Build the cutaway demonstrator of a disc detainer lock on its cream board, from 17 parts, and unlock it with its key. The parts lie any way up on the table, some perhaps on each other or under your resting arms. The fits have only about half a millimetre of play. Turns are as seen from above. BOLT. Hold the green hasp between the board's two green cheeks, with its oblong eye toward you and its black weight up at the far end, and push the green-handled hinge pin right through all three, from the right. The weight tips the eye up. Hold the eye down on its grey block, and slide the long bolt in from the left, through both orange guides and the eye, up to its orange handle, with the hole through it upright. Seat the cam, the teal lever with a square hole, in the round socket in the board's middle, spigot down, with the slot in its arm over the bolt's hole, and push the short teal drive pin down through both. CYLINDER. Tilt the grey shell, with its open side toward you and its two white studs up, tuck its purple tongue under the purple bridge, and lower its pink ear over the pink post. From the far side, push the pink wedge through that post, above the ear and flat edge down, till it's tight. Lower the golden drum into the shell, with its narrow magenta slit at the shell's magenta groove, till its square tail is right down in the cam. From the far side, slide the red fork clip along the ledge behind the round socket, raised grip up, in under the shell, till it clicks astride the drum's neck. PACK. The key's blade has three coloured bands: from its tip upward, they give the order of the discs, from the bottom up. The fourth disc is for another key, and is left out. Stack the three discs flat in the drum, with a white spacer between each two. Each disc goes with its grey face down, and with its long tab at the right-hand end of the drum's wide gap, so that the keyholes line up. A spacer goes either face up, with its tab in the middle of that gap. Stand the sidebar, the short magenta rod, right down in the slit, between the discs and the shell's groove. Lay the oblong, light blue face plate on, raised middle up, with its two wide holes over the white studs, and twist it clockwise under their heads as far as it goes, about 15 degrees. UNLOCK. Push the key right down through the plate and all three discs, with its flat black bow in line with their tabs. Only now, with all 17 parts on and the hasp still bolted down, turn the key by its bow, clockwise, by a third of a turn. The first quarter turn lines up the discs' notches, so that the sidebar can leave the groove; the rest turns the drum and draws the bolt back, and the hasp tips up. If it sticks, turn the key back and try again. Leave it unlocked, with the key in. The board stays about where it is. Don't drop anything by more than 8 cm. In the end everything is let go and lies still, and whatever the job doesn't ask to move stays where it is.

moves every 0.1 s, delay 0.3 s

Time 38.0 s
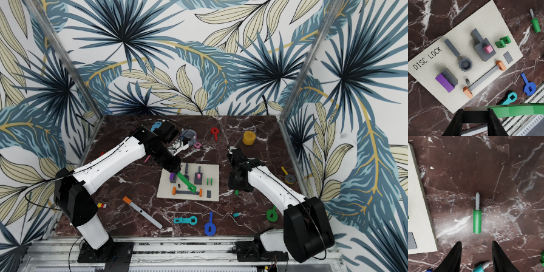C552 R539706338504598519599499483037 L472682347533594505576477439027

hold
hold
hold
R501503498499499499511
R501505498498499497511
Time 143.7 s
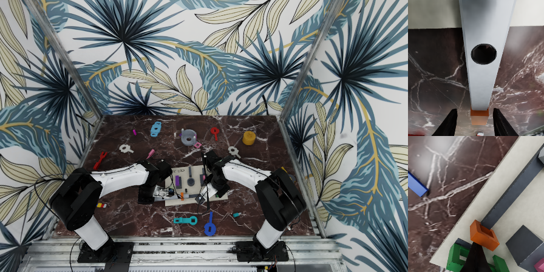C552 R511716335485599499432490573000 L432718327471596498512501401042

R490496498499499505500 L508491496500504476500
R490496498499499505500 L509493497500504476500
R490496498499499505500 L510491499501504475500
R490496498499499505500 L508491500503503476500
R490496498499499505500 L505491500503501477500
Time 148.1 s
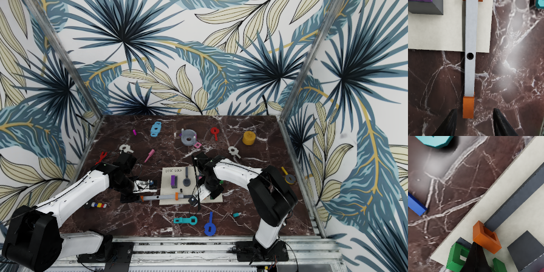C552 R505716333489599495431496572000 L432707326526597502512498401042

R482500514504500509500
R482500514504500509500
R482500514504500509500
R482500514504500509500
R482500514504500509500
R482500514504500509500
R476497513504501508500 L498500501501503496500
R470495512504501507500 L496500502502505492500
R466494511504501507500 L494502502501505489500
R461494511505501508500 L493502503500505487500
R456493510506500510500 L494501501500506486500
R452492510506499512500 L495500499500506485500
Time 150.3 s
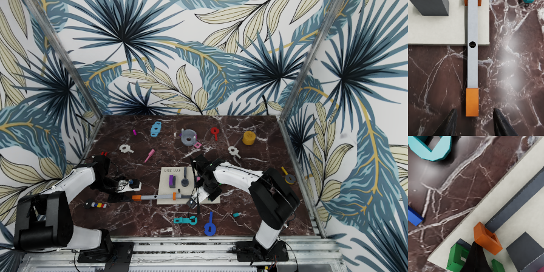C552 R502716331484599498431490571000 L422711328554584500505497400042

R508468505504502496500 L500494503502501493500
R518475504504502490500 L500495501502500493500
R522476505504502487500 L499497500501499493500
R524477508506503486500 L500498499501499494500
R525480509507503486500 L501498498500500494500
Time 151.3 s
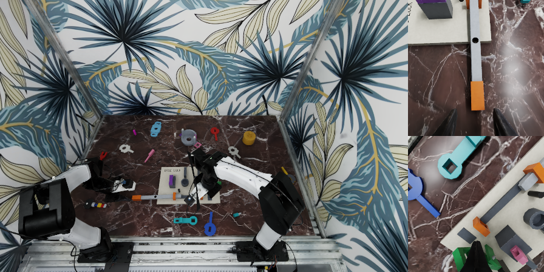C552 R500703329483598493429492570000 L419712330562578501501500400042

R525492514507502483500 L499499501501500493500
R525495511505502485500 L501495502502500494500
R524495509505503488500 L503494502502500495500
R522494509505503489500 L502494502501500496500
R520494510505503490500 L502494501501499496500
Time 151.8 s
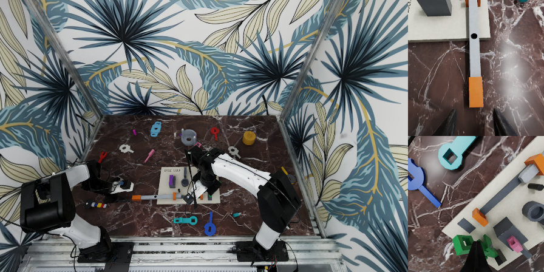C552 R501701331490599496427496569000 L417714329566575500501499400042

R520494510505503491500 L502494501500499496500
R517495509505502492500 L501495501500499497500
R514496508504502494500 L501496500
R510497507504501495500 L501497500
R506497506503501498500 L500498500
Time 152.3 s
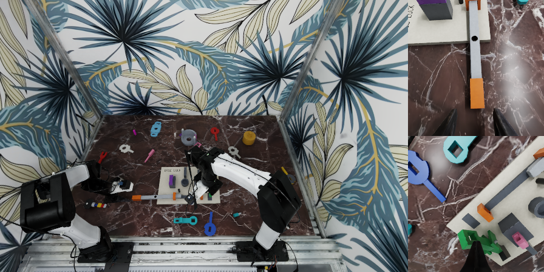C552 R504700331495600497427499569000 L418714330567574501501501400042

R503498504
R501499502
hold
hold
hold
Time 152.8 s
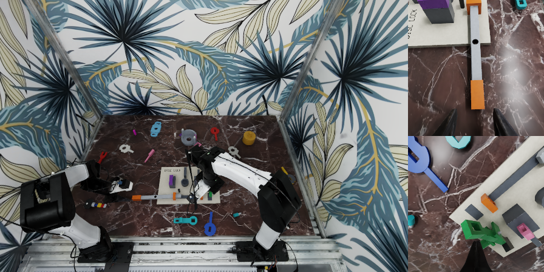C552 R507700333501600500428501569000 L418713330569573501501501400042

hold
hold
hold
hold
hold
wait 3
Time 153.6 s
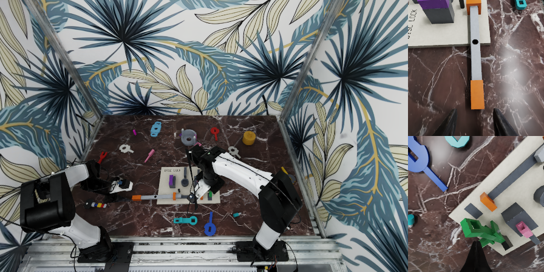C552 R507699333500600501428500569000 L418713330569573501501500400042

hold
R503505497499500499500 L502501498
R506509497498500498500 L504502495
R506515501499501499500 L514512497501498501500
R505519505500501501500 L524521498502496501500
R502522506 L526524497500497501500
R499524504 L521521500500498500500
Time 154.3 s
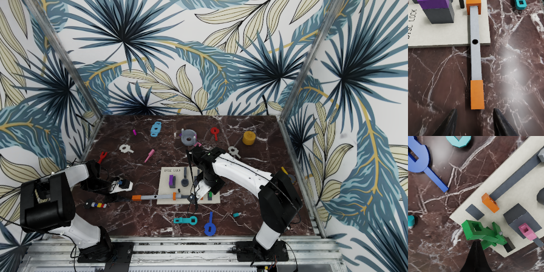C552 R508701333501600500428501570000 L418713329569573501501500400042

R497525502 L510510509502497500500
R498527500500498499500 L504503512503497499500
R498521500 L502499510503498499500
R499519500498498498500 L502498507
R500518499498499498500 L502498506
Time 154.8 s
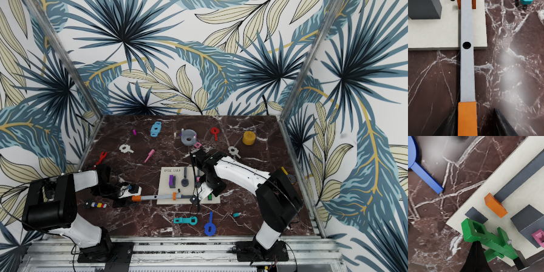C552 R510708333500600501430499571000 L425720327567574500502498400042

R501516497498498497500 L502499505
R503516495497498497500 L502499504
R503515495497498497500 L502499504
R503514495497499497500 L502499504
R501511496497498497500 L502499503
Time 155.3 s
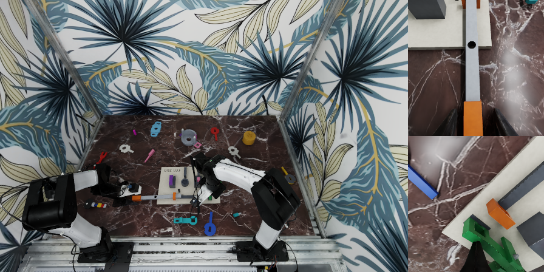C552 R510713333500600501430500571000 L425720328567574501503499400042

R499509497497498497500 L502500502
R497507498498499498500
R497506498498499498500
R498506499498499498500
R498506499498499498500
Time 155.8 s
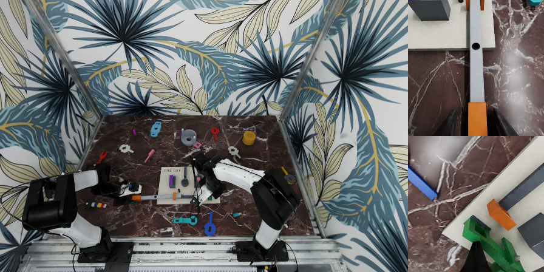C552 R510713333500600501430500571000 L425720330568573503504500400042

R498506499498499498500
R498506499498499498500
R498506499498499498500
R498506499
R498506499
R498506499
R498506499
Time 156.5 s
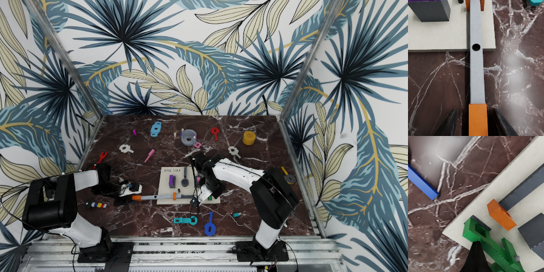C552 R510713333501600500430501571000 L426720330568573503504500400042

R498506499 L499500499500500500466
R498506499 L499500499500500500466
R498506499 L500500499500500500483
R498506499 L499500499500500500491
R498506499 L500500499500500500491
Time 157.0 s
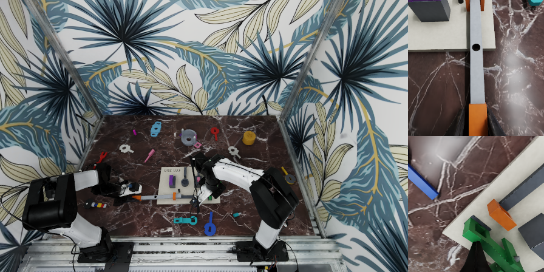C552 R510713333501600499430501571000 L426720330568573503504500400021

R498506499 L500500499500500500491
R498506499
R498506499
R498506499
R498506499
R498506499 L499499500501500501490
R498506499 L498498501502501502490
R498506499 L501497502502501503490
R498506499 L504497503501500503490
R498506499 L506496503501500504490
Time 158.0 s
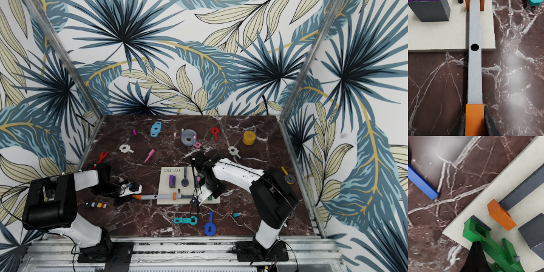C552 R510713333501600499430501571000 L426720330568573503504500400018

R498506499 L508498502500500503490
R498506499 L509499501
R498506499 L508500500
R498506499 L508501498
R498506499 L506501498
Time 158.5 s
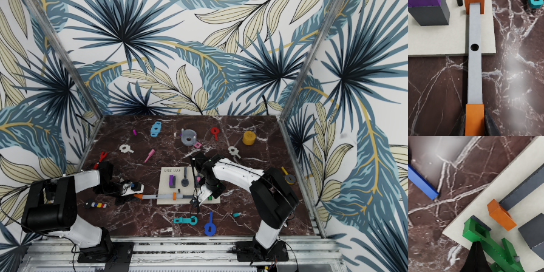C552 R510713333501600499430501571000 L428719330567575502503501400018

R498506499 L506501499
R498506499 L507500499
R498506499 L508500500
R498506499 L508500500
R498506499 L507500500500500503490
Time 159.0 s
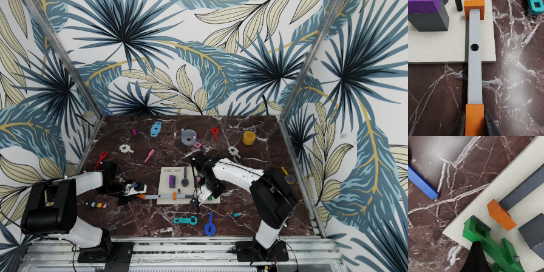C552 R510713333501600499430501571000 L431719330567575502503500400018

R498506499 L508500500500499503490
R498506499 L508500500501499503490
R498506499 L508500500501499503490
R498506499 L507500500
R498506499 L506501500
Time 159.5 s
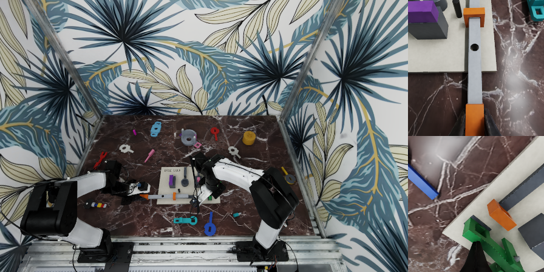C552 R510713333501600499430501571000 L434719330566575502503500400018

R498506499 L506501500
R498506499 L507501500
R498506499 L508500501
R498506499 L508500501
R498506499 L508500501
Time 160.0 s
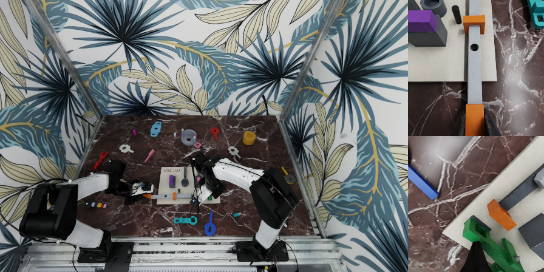C552 R510713333501600499430501571000 L438719330566575502503500400018

R498506499 L505501501
R498506499 L505501501
R498506499 L506500501
R498506499 L507500501502500502490
R498506499 L508500501502499502490
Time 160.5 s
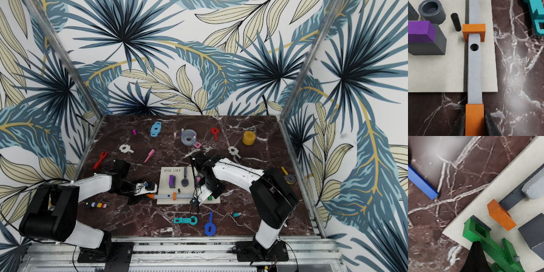C552 R510713333501600499430501571000 L441719330566576502503500400018

R498506499 L508500501502499502490
R498506499 L505500501502499502490
R498506499 L505501501
R498506499 L506502500501499502490
R498506499 L508503500
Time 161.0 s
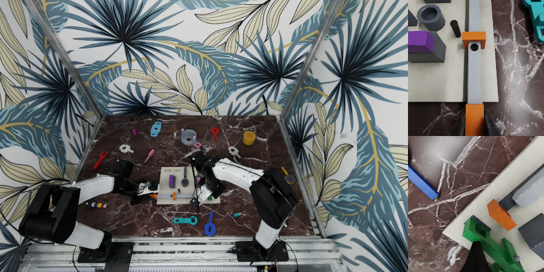C552 R510713333501600499430501571000 L444718330565576502503500400018

R498506499 L508504500500500503490
R498506499 L507505499
R498506499 L505505499
R498506499 L505504501
R498506499 L505503502
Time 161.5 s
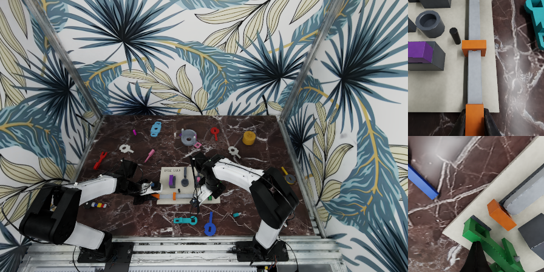C552 R510713333501600499430501571000 L447718330565576502503500400018

R498506499 L506502503501500502490
R498506499 L507501505
R498506499 L509501505
R498506499 L510500506502499501490
R498506499 L511499507
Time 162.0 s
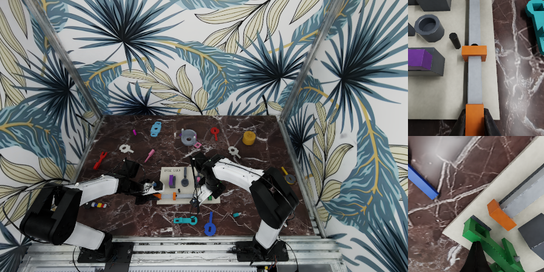C552 R510713333501600499430501571000 L449718330565576502503500400018

R498506499 L509499508
R498506499 L510499508
R498506499 L511499508
R498506499 L512499508
R498506499 L512498508
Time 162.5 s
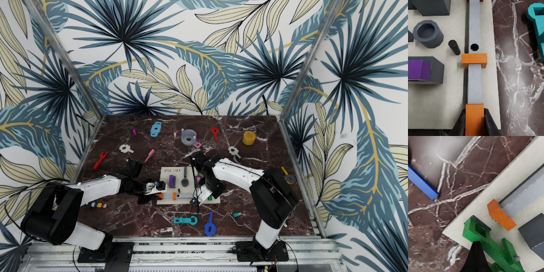C552 R510713333501600499430501571000 L452718330564576502503500400018

R498506499 L512498508
R498506499 L510499508
R498506499 L510499508
R498506499 L510498508
R498506499 L512498508503499500490
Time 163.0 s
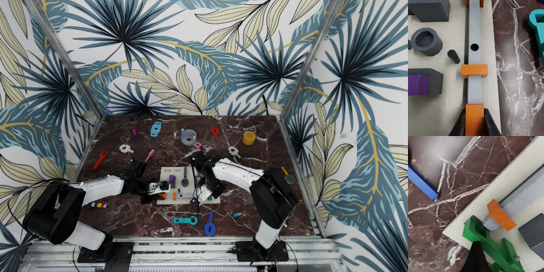C552 R510713333501600499430501571000 L455718330564577502503500400018

R498506499 L512498508503499500490
R498506499 L513498508503499500490
R498506499 L510498507
R498506499 L511498507
R498506499 L511498507
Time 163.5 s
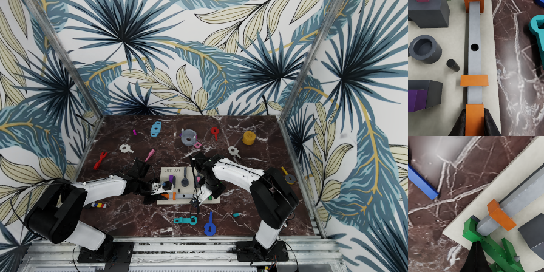C552 R510713333501600499430501571000 L458718330564576502503500400018

R498506499 L513498507
R498506499 L514498507
R498506499 L511498507
R498506499 L510496507503501498490
R498506499 L510494506503501497490
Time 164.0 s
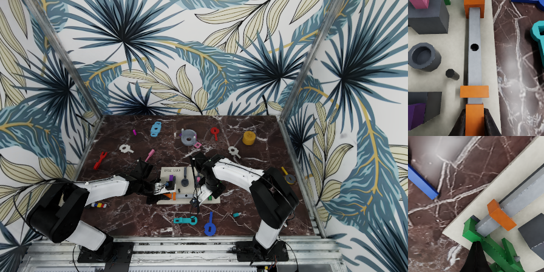C552 R510713333501600499430501571000 L461718331564577502503500400018

R498506499 L512492506503502496490
R498506499 L514490506503503495490
R498506499 L514490506503503495490
R498506499 L514490506503503495490
R498506499 L511492505503502495490
R498506499 L509494504503502496490
R498506499 L507496503502501497490
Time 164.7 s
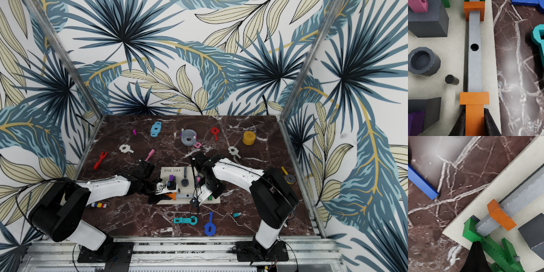C552 R510713333501600499430501571000 L462718331564577502503500400018

R498506499 L505498502501501498490
R498506499 L503500501501500499490
R498506499 L501502500500500500490
R498506499 L499504499500499500490
R498506499 L497506498499499501490
R498506499 L495507497498498502490
R498506499 L497505499499499501490
R498506499 L500503500500499500490
R498506499 L502501501500500499490
R498506499 L503500502
R498506499 L503500502
R498506499 L503500502
R498506499 L503500502
R498506499 L503500502
R498506499 L503500502
R498506499 L503500502
R498506499 L503500502
R498506499 L503500502
R503502498500500499500 L504495506504500498490
R508497497500501500500 L505489511506500497490
R503484498 L505488515508500498490
R497470500501499500500 L505486519510499498490
R492461501501498501500 L505485521511499497490
R493467502 L505483526513498497490
R499480496 L505480531515498497490
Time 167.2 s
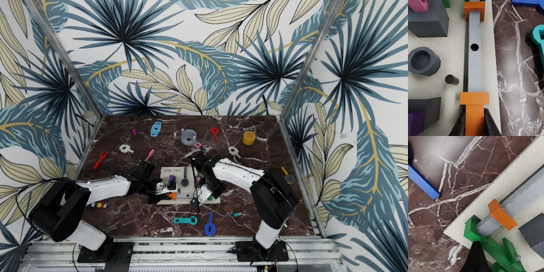C552 R510711333502600499430502571000 L462718331564577502503500400018

R504491492 L505478535517497497490
R503493493 L506476539519497497490
R501493495 L506474542520496497490
R500493496 L506472546522496497490
R500493497 L505476545519498497490
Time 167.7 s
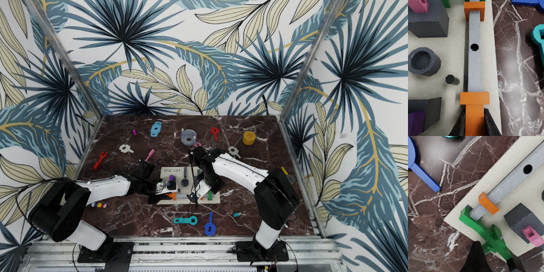C552 R508705335500600500430500571000 L462718331564577502503500400018

R499495499 L504481544517500498490
R499497500 L504481547517501497490
L503481550519502497490
L503481552521503498490
L502481554522503498490
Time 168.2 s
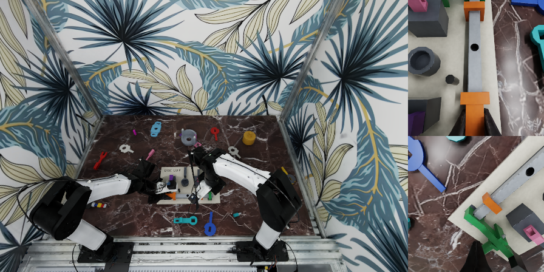C552 R508703333500600500429500570000 L462718331564577499502497400018

L503481556522502498490
L503481557522501498490
L503481554522500498490
L504481551522499497490
L504481549522498497490
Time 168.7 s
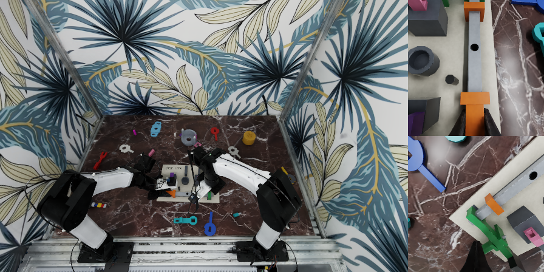C552 R508703333500600500429500570000 L462718334564576494497495400018

L504481548522497497490
L503487534517499498490
L503491523512499499490
L502495514509500499490
L502498509506500500490
L501500503504501500490
L500502499502501500490
L499503496501501500490
L499504493499501501490
L499505492
L499504495
L499503498501501500490
L499502501502500500490
L499501503503500500490
L499501503
L499501503
L499501503
L499501503
L499501503
L499501503
L499501503
L499501503
R500485502500501501500 L501499503502500500514
R500470504500502503500 L502497504
R501460505500503504500 L502495504501500500500
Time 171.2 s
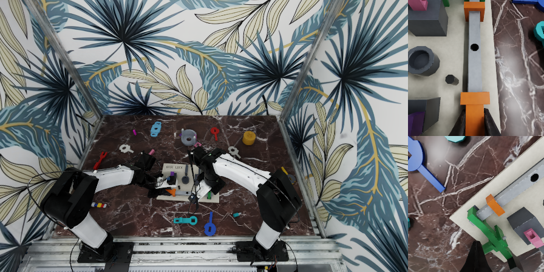C552 R508703334500600500429500570000 L462718335564576493495495400018

R499472509499505510500 L502495504501500500512
R498489513498507516500 L502495504501500500512
R498502521498509519500 L502495504501500500506
R493506528501509522500 L502495504
R491506531503508524500 L502495504
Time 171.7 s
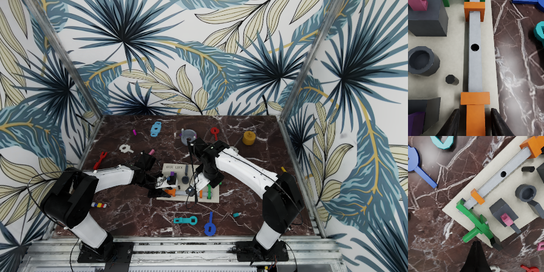C552 R505692338492600504431491572000 L462718335564576493495495400039

R490505533505508525500 L502496503
R492502534507507525500 L491487500
R494499533508505524500 L480477497499501501500
R495497527508502520500 L478474497
R498494526509502519500 L479465498502500501500
